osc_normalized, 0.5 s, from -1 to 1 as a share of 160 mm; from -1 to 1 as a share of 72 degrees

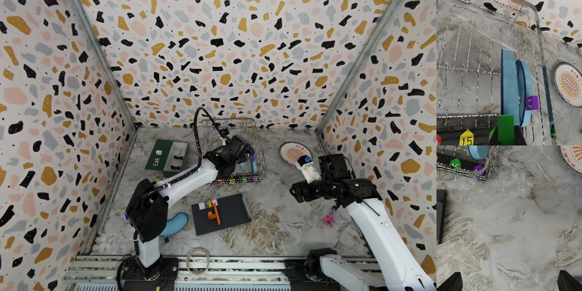R 238 -259 211, 46 16 -87, 33 -94 0, 82. L 399 -18 218, 74 -26 -62, 6 -90 44, 10. Camera -110 67 870, 64 -1 -77, 1 -100 2

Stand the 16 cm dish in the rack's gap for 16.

[-0.004, 0.002, -0.002, 0.001, 0.002, 0.001, -0.76, 0.200, 0.014, -0.080, 0.020, -0.009, 0.001, 1.00]
